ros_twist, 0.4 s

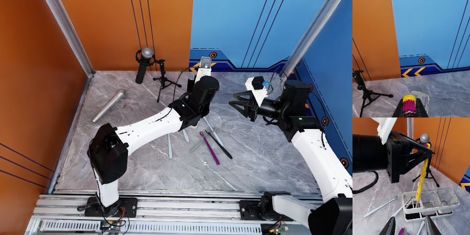R 328 -158 299, 50 82 -27, 86 -51 0, 34. L 432 -44 318, 98 -11 -16, -11 -99 -2, 12. Camera -98 44 849, 53 1 -85, 2 -100 0

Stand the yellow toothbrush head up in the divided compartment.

right_twist: {linear: {x: 0.000, y: 0.000, z: 0.000}, angular: {x: 0.00, y: 0.00, z: 0.00}}
right_gripper: {position: 0.034}
left_twist: {linear: {x: -0.007, y: -0.001, z: -0.083}, angular: {x: -0.02, y: -0.01, z: 0.00}}
left_gripper: {position: 0.000}
